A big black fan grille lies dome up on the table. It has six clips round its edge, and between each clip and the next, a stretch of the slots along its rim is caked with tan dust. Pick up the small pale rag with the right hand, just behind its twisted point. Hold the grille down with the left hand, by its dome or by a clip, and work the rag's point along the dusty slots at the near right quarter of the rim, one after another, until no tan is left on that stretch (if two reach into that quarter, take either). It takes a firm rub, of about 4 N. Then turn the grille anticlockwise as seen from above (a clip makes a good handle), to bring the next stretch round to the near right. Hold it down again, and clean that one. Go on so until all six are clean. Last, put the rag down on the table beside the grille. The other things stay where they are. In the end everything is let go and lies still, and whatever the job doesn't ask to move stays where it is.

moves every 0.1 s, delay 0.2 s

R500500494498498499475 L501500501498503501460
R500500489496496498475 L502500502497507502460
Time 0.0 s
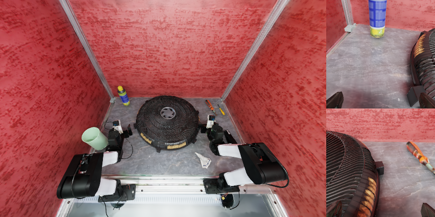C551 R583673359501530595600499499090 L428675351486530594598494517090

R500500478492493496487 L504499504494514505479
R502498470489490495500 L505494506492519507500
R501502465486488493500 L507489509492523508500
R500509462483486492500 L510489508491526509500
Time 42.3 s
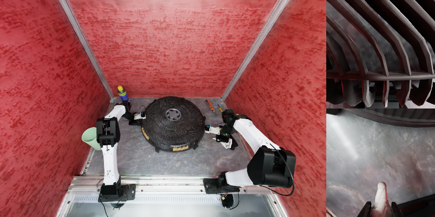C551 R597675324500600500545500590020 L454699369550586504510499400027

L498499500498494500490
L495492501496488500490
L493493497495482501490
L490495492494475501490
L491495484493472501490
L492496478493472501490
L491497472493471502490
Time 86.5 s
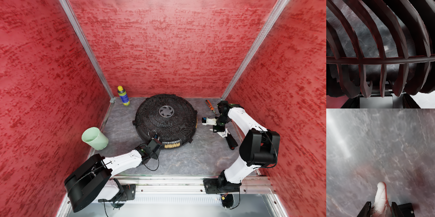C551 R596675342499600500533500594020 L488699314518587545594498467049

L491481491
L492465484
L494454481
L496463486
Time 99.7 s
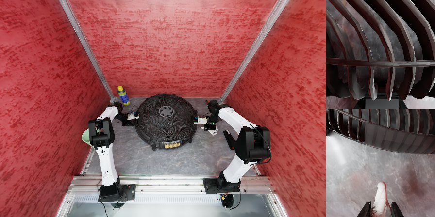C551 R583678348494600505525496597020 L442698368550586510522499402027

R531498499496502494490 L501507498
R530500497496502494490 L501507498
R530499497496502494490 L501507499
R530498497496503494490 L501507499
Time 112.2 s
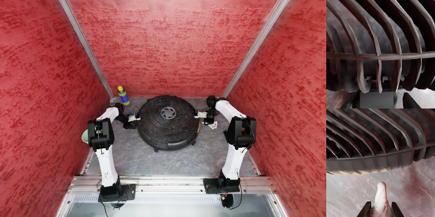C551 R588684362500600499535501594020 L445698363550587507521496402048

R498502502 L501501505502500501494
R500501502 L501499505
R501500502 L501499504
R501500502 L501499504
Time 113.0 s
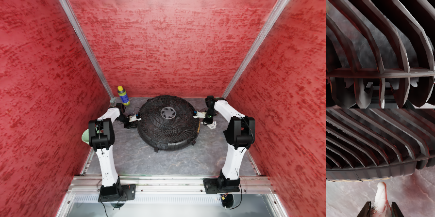C551 R586684362500600499535501594020 L446698364549587509521498402027

L499499500499500500485
L499499500500500500485
R497500500 L499501499
R494500500 L499503499
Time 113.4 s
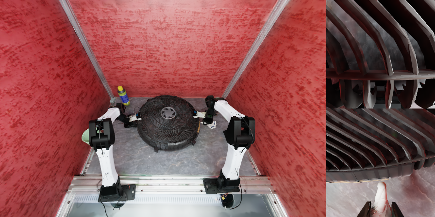C551 R586684362500600500535500594020 L446698364549587509521498402027

R492500501 L500504499
R489500501 L500506499
R488500502 L500507499
R489500502 L500507499
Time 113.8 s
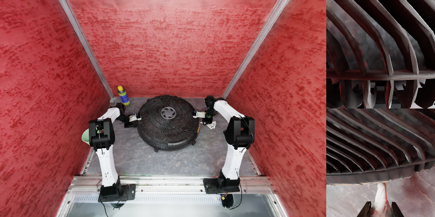C551 R586684362500600500536500593020 L446698364549587509521498402027

R489500502 L500507499
R490500502 L500507499
R490500502 L500507499
R490500502 L500507499
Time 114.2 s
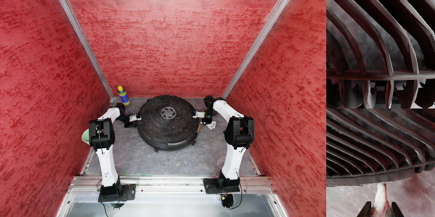C551 R585684362501600499537500593020 L446698364549587509521498402027

R490500502 L500507498
R490500502 L500506498
R490500502 L500506498
R490500502500499503490 L500506498
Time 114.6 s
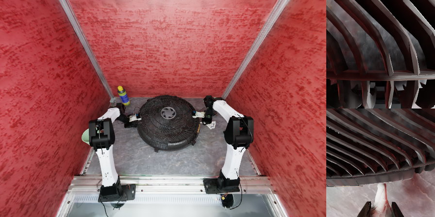C551 R585684362503600499537500593020 L446698364549586509521498402027

R491498500500499503490 L500506498
R492495498501499504490 L500506498
R491499494501499504490 L500506498
R490503490501499504490 L500506498
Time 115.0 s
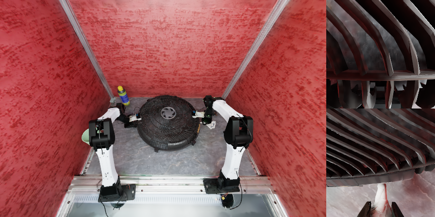C551 R585684362503600498537500593020 L446698364549586509521498402027

R498501477501499504490 L500506498
R507498466500499504490 L501506498
R495496469498498503490 L500506498
R483490483 L500506498
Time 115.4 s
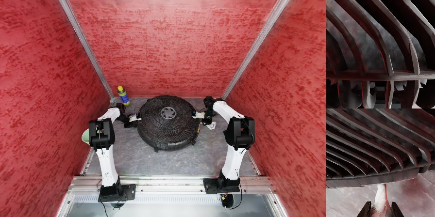C551 R585686358502600500538500593020 L446698364549586509521498402027

R484494488 L500506498
R486499487 L500506498
R493497474499499504490 L500506498
R500495461499499506490 L500506498
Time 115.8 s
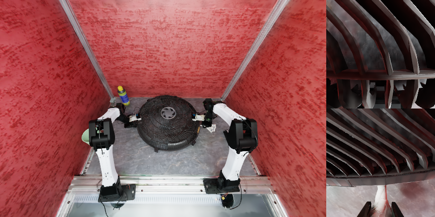C551 R584685356505600500538498593020 L446698364550586509521498402027

R489493466498498505490 L500506498
R480489483500498503490 L500506498
R484492495 L500506498
R485497494502500503490 L500506498
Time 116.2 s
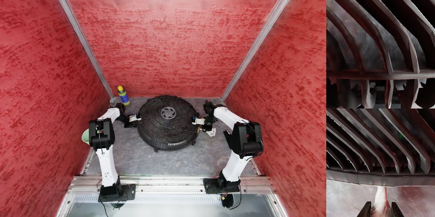C551 R582686348502600498536501593020 L446698364550586509521498402027

R491496480502499505490 L500506498
R497494466501499506490 L500506498
R486491472501498506490 L500506498
R480487490502500504490 L500506498
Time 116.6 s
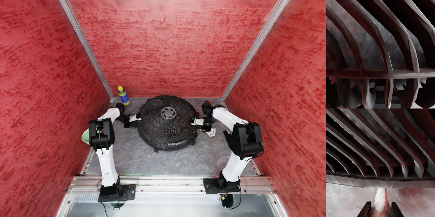C551 R580686344503600498537501593020 L446698364550586509521498402027

R485493498 L500506498
R487499498502501502490 L500506498
R486497494503500504490 L500506498
R483494489502500505490 L500506498
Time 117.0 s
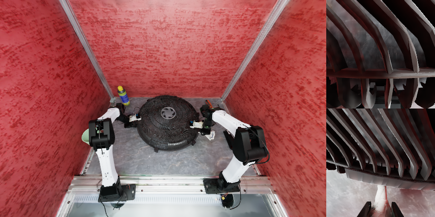C551 R577685340504600497537501593020 L446698364550586509521498402027

R484496486502499506490 L500506498
R486497485502499507490 L500506498
R501499484504499514490 L500506498
R512500482505499519490 L500506498
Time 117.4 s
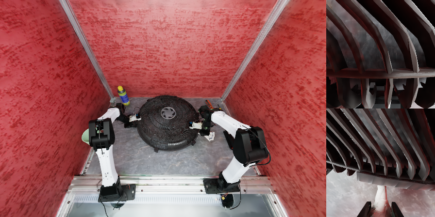C551 R576685338506600498538499593020 L446698365550586509521498402027

R513500482504498519490 L500506498
R520500491506498516490 L500506498
R521501499508498514490 L500506498
R522503499508498513490 L500506498
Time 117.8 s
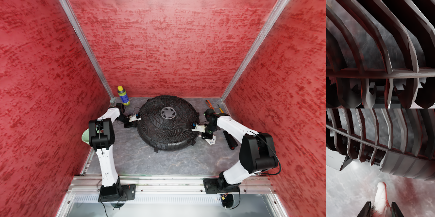C551 R578686333488599501537503593020 L446698365550586509521498402027

R520502499508498511490 L500506498
R515501499508497510490 L500506498
R512501499508498509490 L500506498
R512502498507499508490 L500506498
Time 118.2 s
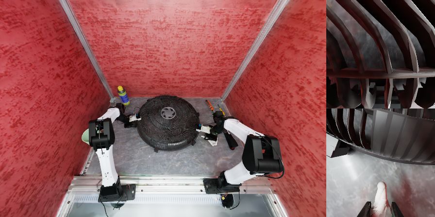C551 R583688333475597506537504593020 L446698365550586509521498402027

R512503498507499508490 L500506498
R512503498506499507490 L500506498
R512503497506500507490 L500506498
R510502496504500504490 L500506498
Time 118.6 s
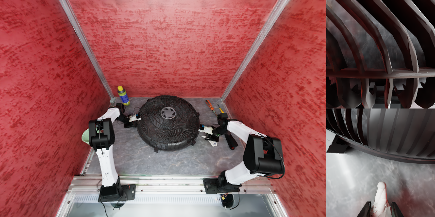C551 R584690334465593511536502593020 L446698365550586509521498402027

R508502494 L500506498
R507501495 L500506498
R507502494 L500506498
R508502493 L500506498
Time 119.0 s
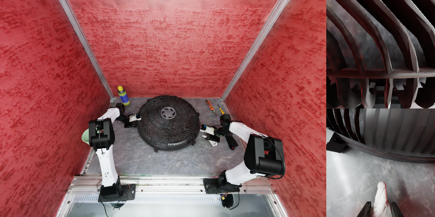C551 R585690335461591514535500594020 L446698365550586509521498402027

R508502492 L500506498
R508501493 L500506498
R506499496 L500506498
R504497499 L500506498
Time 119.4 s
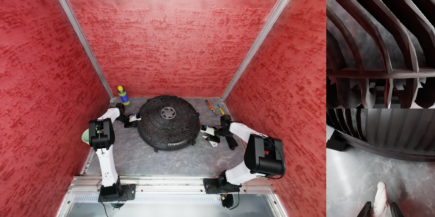C551 R586691333461591513536502593020 L446698365550586509521499402027

R502497499 L500506498
R502499499 L500506498
R502501498 L500506498
R502501498 L500506498
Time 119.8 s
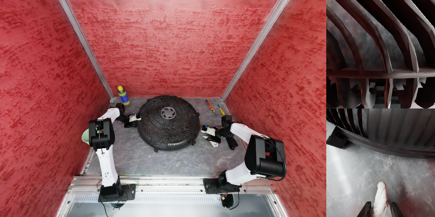C551 R586690333461591515536500593020 L446698365550586509521499402027

R501501498 L500506498
L500506498
L500506498
L500506498
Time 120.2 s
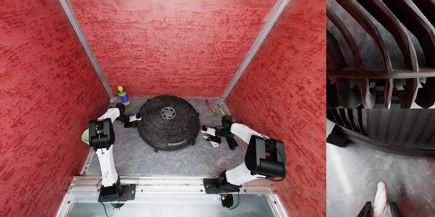C551 R587690333462591515536500593020 L446698365550586509521499402027

R500504500 L500502498
R500507501 L500498498
R500511501 L500498498
R500513503 L500498499
R500514504 L500498499
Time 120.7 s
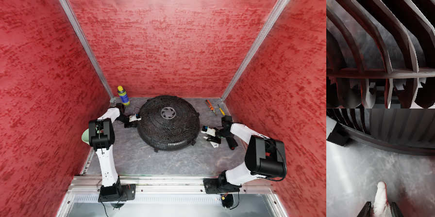C551 R587691332462592514536501593020 L446698365550586509521499402027

R500515504 L500498499
R500514504 L500498499
R500514504 L500498499
R500514504 L500498499
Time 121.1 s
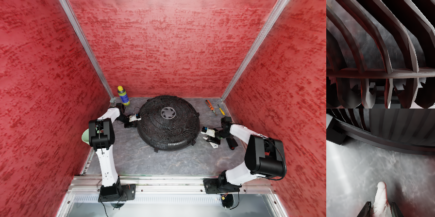C551 R587694332462592514536500593020 L446698365550586509521499402027

R500512504 L500498499
R500510503 L500498499
R500507503 L500498499
R500507503 L500498499
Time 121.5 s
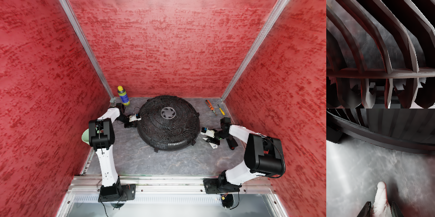C551 R587695332462592515536500593020 L446698365550586509521499402027

R500507502 L500498499
R499507502 L500498499
R499506502 L500498499
R499503501 L500498499
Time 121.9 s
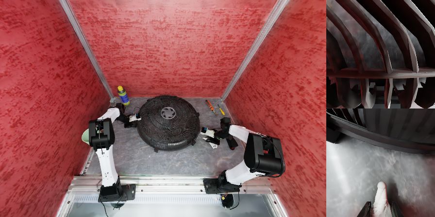C551 R587696333462592515536500593020 L446698365550586509521499402027

L500498499
L500498499
R499500500500500500536 L500498499499499501525
R500500500500500500536 L500498499499499501525
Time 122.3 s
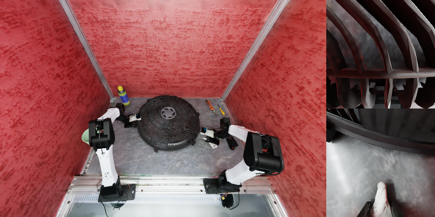C551 R587697333462592515536500593020 L446698365550586509521499402027

R500500499500500500528 L500498499499499500518
L500498499
L501498499
L501498499
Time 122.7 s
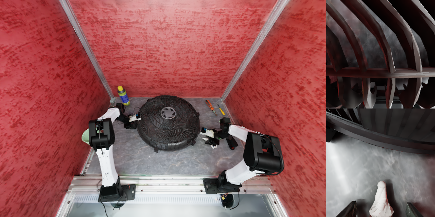C551 R587697333462592515536500593055 L446699364549587509522498402050

R500490501 L497491498
R500481501 L493485497
R500463501 L486472496
R500444504 L480459497
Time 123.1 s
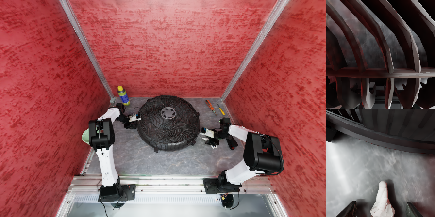C551 R587697332462592513536501593055 L446699363549587508522496403050

R501434504 L475452498
R500435499 L475450495
R499457492 L485461494502502501500
R498477489496500501500 L494471494502503500500
